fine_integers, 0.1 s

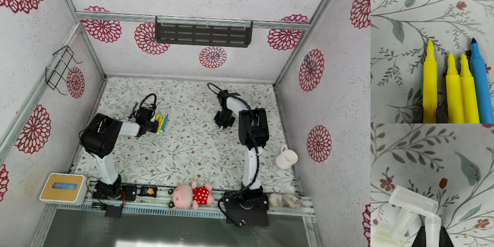R 395 -210 18, -3 0 -100, -42 -91 1, 15. L 394 182 15, 61 -14 -78, -23 -97 0, 14. Camera -193 -28 983, 53 3 -85, 6 -100 1
39505,-20975,1808,30644,-6676,-486,1474,39360,18182,1502,28738,-3412,10180,1397

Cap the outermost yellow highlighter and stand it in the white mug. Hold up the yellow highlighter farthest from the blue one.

40362,-18483,7102,32517,-8178,1826,0,39109,17928,4020,28684,-3649,10110,0
